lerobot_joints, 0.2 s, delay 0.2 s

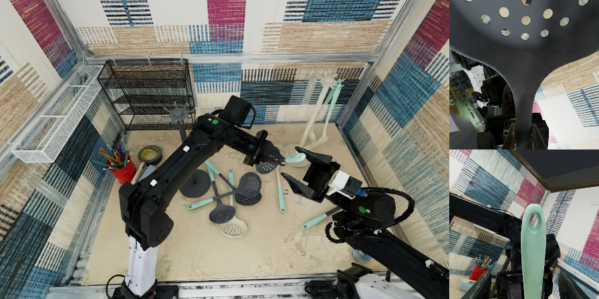R joints 20 59 27 73 -42 -1, 228 -110 395, 33 82 48, 72 -54 44, 64. L joints -38 117 123 -56 62 -102, 291 -103 321, -30 -88 -36, 75 -45 48, 13. Camera -47 57 795, 63 -1 -78, -3 -100 -1
{"right_j1.pos": 19.7, "right_j2.pos": 59.0, "right_j3.pos": 27.1, "right_j4.pos": 72.7, "right_j5.pos": -42.1, "right_j6.pos": -1.1, "right_grip.pos": 69, "left_j1.pos": -37.8, "left_j2.pos": 117.0, "left_j3.pos": 122.9, "left_j4.pos": -55.9, "left_j5.pos": 61.7, "left_j6.pos": -101.5, "left_grip.pos": 14}

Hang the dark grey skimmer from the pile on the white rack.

{"right_j1.pos": 20.9, "right_j2.pos": 59.9, "right_j3.pos": 29.4, "right_j4.pos": 71.2, "right_j5.pos": -40.1, "right_j6.pos": -2.2, "right_grip.pos": 70, "left_j1.pos": -37.8, "left_j2.pos": 117.0, "left_j3.pos": 122.9, "left_j4.pos": -55.9, "left_j5.pos": 61.7, "left_j6.pos": -101.5, "left_grip.pos": 0}
